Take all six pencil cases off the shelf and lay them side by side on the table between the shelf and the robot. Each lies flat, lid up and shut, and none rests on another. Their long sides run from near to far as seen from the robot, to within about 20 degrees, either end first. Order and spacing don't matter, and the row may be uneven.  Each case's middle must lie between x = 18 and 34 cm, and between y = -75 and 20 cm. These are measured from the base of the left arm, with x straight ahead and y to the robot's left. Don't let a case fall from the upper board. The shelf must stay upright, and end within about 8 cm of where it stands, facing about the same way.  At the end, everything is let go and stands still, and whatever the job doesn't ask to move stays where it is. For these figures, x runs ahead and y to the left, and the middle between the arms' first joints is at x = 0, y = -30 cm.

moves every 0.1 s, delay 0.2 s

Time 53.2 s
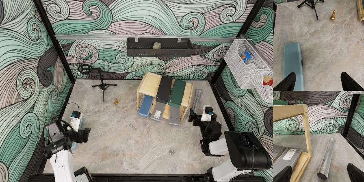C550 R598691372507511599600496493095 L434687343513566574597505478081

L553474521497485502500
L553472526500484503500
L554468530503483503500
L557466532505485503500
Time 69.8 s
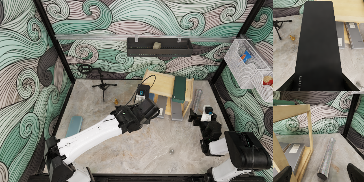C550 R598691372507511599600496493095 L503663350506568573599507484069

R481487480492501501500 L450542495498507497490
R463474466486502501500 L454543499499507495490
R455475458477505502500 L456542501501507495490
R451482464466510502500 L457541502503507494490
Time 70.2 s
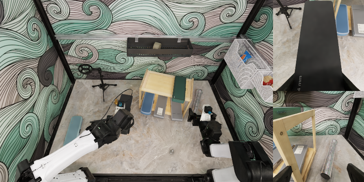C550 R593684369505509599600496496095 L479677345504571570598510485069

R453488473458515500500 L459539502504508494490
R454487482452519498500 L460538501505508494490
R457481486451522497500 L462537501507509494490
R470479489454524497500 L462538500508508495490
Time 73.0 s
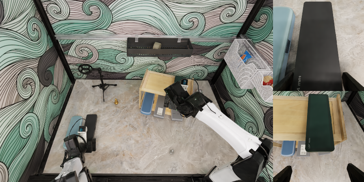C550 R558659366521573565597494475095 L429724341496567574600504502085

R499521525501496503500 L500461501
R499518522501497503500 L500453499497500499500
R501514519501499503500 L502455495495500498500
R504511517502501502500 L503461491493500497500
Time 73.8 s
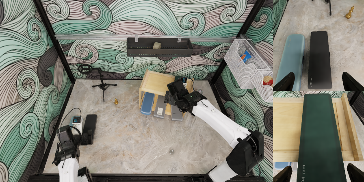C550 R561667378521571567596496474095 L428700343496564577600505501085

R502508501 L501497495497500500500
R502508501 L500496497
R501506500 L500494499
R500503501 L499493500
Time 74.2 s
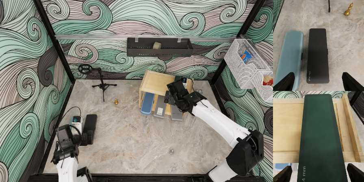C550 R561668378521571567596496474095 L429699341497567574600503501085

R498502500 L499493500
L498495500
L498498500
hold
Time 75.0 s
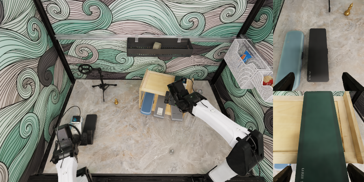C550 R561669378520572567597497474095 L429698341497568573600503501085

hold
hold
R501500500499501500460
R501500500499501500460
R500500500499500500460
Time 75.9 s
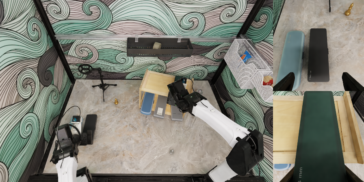C550 R561669378520572567597497474068 L429698341496568573600504501085

R500476500
R501469499
R501466498
R502476498
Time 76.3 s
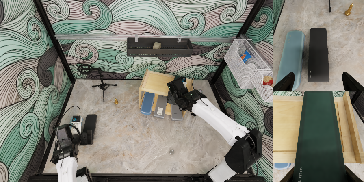C550 R561667379520573565597496475068 L429698341496568573600504501085

R502488498
R502496499
R501496500
R500494501
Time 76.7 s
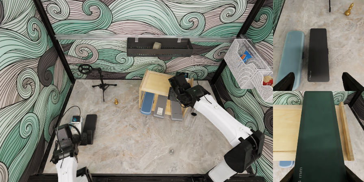C550 R561660378520573565597496475068 L429698341496568573600504501085

R500493502503501501490
R500492502503501501490
R500493502503501501490
R500493502503501501490
R500494501
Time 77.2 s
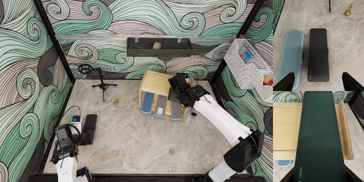C550 R561661378521574565597495475068 L429698341496568573600504501085

R500495501
R500495501
R500495501
R501496500
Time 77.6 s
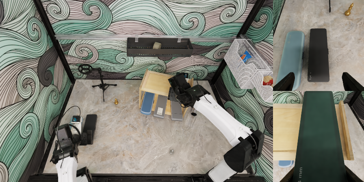C550 R561661378520573565597496474068 L429698341496568573600504501085

R501497500
R501498500
R500498499
hold
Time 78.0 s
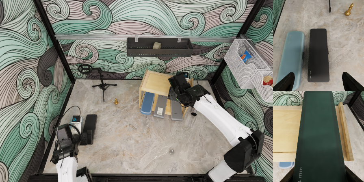C550 R561660379521572566596496474068 L429698341496568573600504501085

hold
hold
hold
hold
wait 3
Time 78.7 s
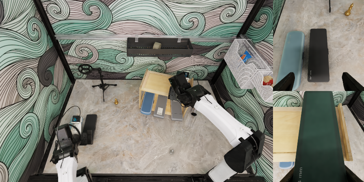C550 R561659379521572566596497474068 L429698341496568573600504501085

R497496487502504501490
R494491474505509502490
R475492455505507502490
R460498442503504502490
R447512438500500500490
R444521440497498498490
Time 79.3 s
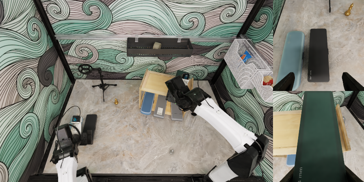C550 R555654371520568571596503471068 L429698341496568573600504501085

R443530446497497496490
R440536452496496495490
R439548461497496493490
R440555468498495493490
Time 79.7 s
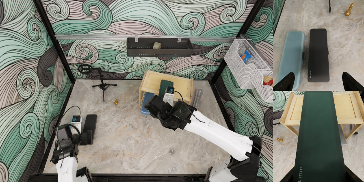C550 R532656351510568573598506480068 L429698341496568573600504501085

R444564476499495493490
R445569483500495495490
R445574488500496496490
R446579489500496496490
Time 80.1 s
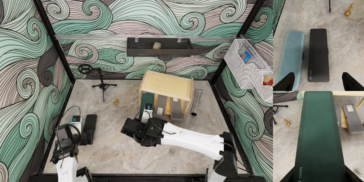C550 R511671340506570571599502489068 L429698341496568573600504501085

R447582489501496496490
R447580489501495497490
R454572491502496499490
R462566494502497499490
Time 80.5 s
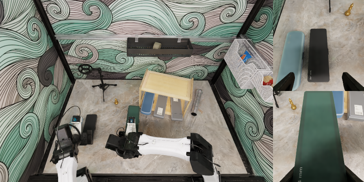C550 R494695335504571571600499495068 L429698341496568573600504501085

R477555497502498498490
R487547498502499497490
R495538497500498496490
R498534495498496494490
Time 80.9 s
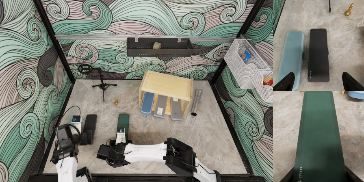C550 R481713333500570571600501499068 L429698341496568573600504501085

R501528495498496493490
R505525495498497492490
R507524494497497492490
R508524494497498492490
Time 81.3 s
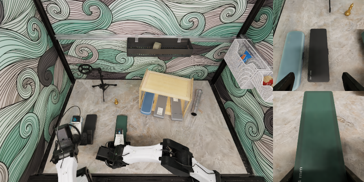C550 R479717334498570571600503500068 L429698341496568573600504501085

R508524494497498492490
R509524494497498491490
R508521494497498492490
R507515495498498494490
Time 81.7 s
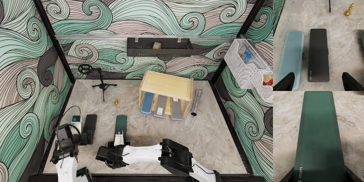C550 R478718334498570571600502500068 L429698341496568573600504501085

R505506497499499497490
R504502499
R503501500
R503501500
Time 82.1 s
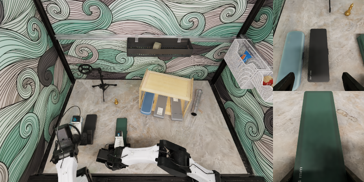C550 R479722332500571570600498502068 L429698341496568573600504501085

R502501500
hold
hold
R502499500499500500528
R502498500499500499528
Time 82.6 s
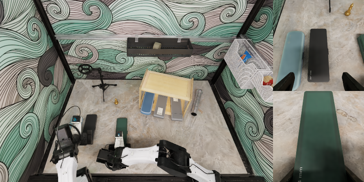C550 R480723332500571570600497502068 L429698341496568573600504501085

R501496500499500499524
R499493499
R497480500
R496467500
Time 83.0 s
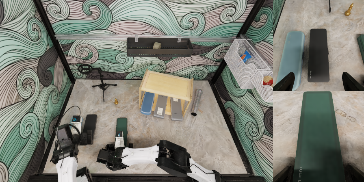C550 R480722332501571571600497502094 L429698341496568573600504501085

R495455501
R493446503
R508438508501501503500
R523432512502502504500
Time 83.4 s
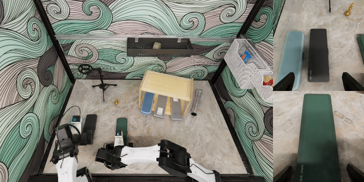C550 R480719332503572569600494502094 L429698341496568573600504501085

R547437519502503503500
R567447527502504503500
R577466532501504502500 L513501505500501500500
R576479533502503503500 L526502510499503500500
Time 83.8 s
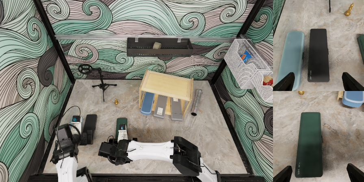C550 R489703334504572569600494501094 L429698341496568573600504501085

R570488532502501505500 L548503519499504500500
R565492532503500506500 L557504524499501500500
R563492533504499507500 L562505529499497500500
R561491535505499508500 L559502535501493500500
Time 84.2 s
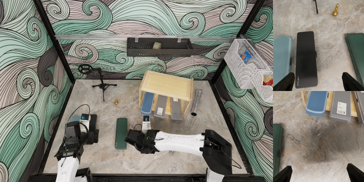C550 R521701342512574566599490494094 L442698344506568573599504488085

R560491536505498508500 L559496540504490500500
R559491537506498507500 L561493543506490500500
R549490534506497506500 L564492543507491499500
R541490532507496505500 L565493542507492499500
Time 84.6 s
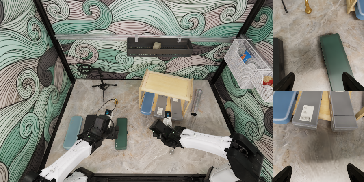C550 R548703350514575565599491489094 L468703351511574566598504479085

R525488527507495505500 L566496539506494499500
R516487524507495505500 L566499537504496499500
R502485519507494504500 L559500532503498500500
R495484515507495504500 L551502528502499501500
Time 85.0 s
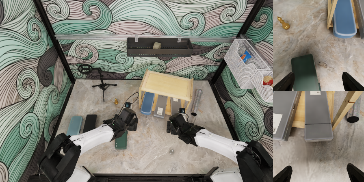C550 R566705355515576564599493486094 L493702363512572568598504478085

R492484513507496504500 L536504519
R493484511507498504500 L525507514500499503500
R494484511507499504500 L508509506499498504500
R495484511507500504500 L498511501499497505500
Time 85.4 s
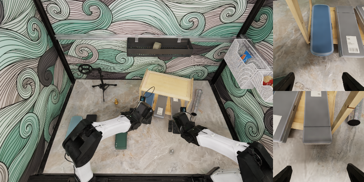C550 R567706357511576564599493490094 L513701372517569570597501476085

R496486510506500503500 L493511498498497505500
R497490507504500502500 L492511498498497505500
R498493505 L493511498498497505500
R498494504 L493510498499497505500
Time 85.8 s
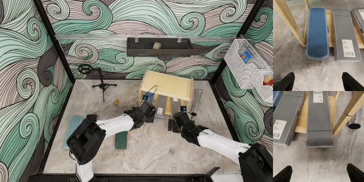C550 R566703358509573568599496491094 L515700374517569570597501475085

R499495503 L494509499499498504500
R499496503 L496506499499498503500
R500498501 L497503500
L498502500
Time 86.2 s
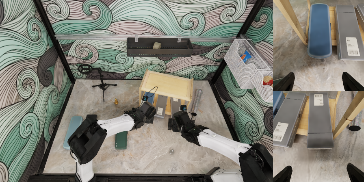C550 R566702359509572569600497491094 L514702373514570570597503477085

hold
hold
hold
hold
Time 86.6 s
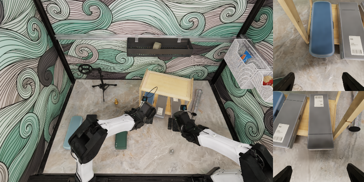C550 R566702359509572569600497491094 L513703373512571569597505478085

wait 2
R500512508499498500500 L507509506500503500500
R500524516498496500500 L512519512500506501500
R501533524498497500500 L516526521500506500500
R501537527498497499500 L517528526500506499500
R499529526 L515520529501505497500
R498520526502498501500 L512514531502503497500
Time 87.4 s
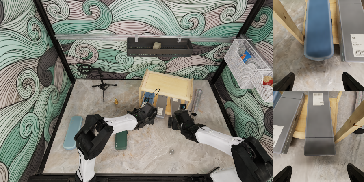C550 R568708364508573567600496491094 L516710376512572568597507475085

R499511525504500502500 L510508528502503497500
R501508522504503502500 L509507524502503497500
R501506514503503501500 L505505520501501497500
R500506507 L502505518501498497500
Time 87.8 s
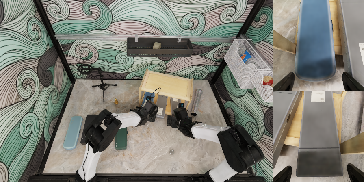C550 R569714371508573568600497491094 L520716384513572568596507474085

R500506503 L501503513
R501507501 L500501509
R502508500 L499500505
R502508499 L499500505
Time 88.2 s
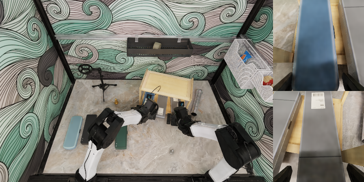C550 R569714374508571569600498490094 L521718388513572569597506475085

R502507499 L498500505
R502504499 L498500505
R502502499 L499500504
L500501502
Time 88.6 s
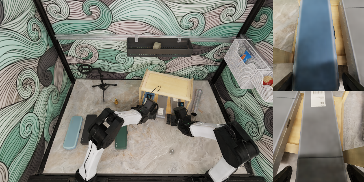C550 R569715374508572569599498490094 L520718389513571569597506476085

L502501500
L502501499
R500502499
R500502499
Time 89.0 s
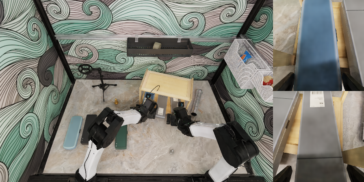C550 R569715374509572569599498489094 L520718390514571569597505476085

R500502499
hold
hold
hold
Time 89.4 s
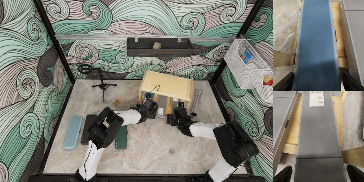C550 R569715374509572569599497489094 L520718390514571569597504476085

R500500497
R500500495
R500500495500500500460 L500501499500500501460
R500500496500500500460 L500501499500500501460
R500499498500500500460 L499500499500500501460
R500498498500500500460 L499500500500500501460
R500498498500500500460 L499501500500500501460
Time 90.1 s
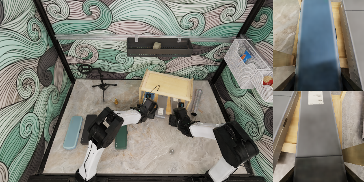C550 R569716374510572569599497489069 L520718390514571569597504476075

R500498498500500500460
R502487493501503500490 L497490494501498500490
R504477487502506501490 L494480489501496500490
R502471474502506500490 L489474477502495500490
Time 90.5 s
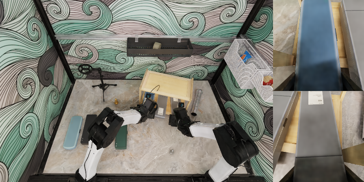C550 R569716374510572568599497488069 L520718390514571569597504476075

R500470466503505500490 L485468465502494500490
R496482465500500499490 L491468463502499500490
R493493468497496498490 L498471468502503499490
R496500480496496498490 L499480482502503499490
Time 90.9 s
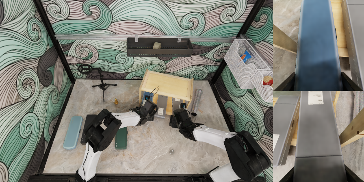C550 R568707366511570571599499486069 L518715383511572568597505478075

R499501489497498498490 L496488490
R501500495 L497490495
R500498498 L497489496
R499497499 L498489497
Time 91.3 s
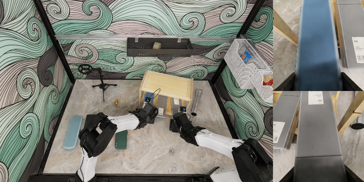C550 R567707360510572569599497489069 L518711377513572568597505476075

R499496500 L498489497
R499496500 L500491499
R500497501 L500495499
R500498501
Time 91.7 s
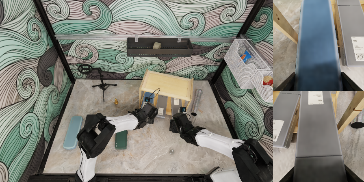C550 R567707360510573568599497489069 L517710377514571569597505476075

hold
hold
hold
hold
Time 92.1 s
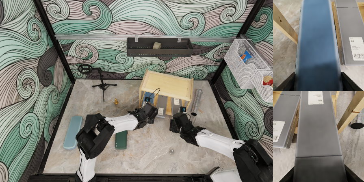C550 R567707360510572568599497489069 L517709376514571569597504476075

L495496488501498500490
L491492476501496499490
L486487454502499498490
L484482442502501497490
L472484441503498497490
L464487447503494496490
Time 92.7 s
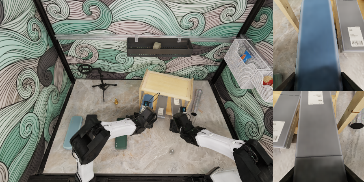C550 R567707360510572569599497489069 L514707366514571569597506475075

L449495459501485497490
L438501468500478499490
R499492488503507502490 L429506477498480502490
R499485475506513503490 L423511480497485505490
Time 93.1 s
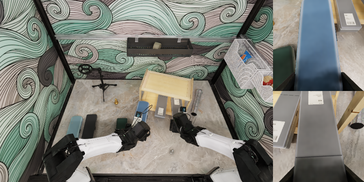C550 R567707360510572569599497489069 L503702348514568572598502478075

R478480460506511504490 L424517480494496506490
R462481452504509503490 L428522481492505506490
R445490452500503501490 L436530483493507505490
R437492458499500500490 L443537485494507503490
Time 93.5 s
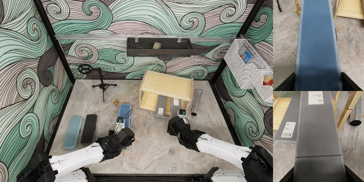C550 R559701352509568573599502486069 L479703341504568573600503492075

R436503464498501499490 L459543489495505502490
R436511466498503497490 L474542495497503500490
R436522469499503496490 L493530501500504498490
R437529471500503496490 L502521505502503496490
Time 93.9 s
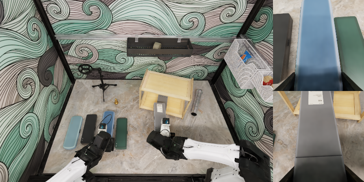C550 R533698338500568573600505495069 L456715337498571570600507496075

R452538478500503495490 L503509510504500495490
R465543484500503494490 L501504511506496495490
R484540493501503494490 L501502509504497496490
R493534498502503495490 L501500506503498497490
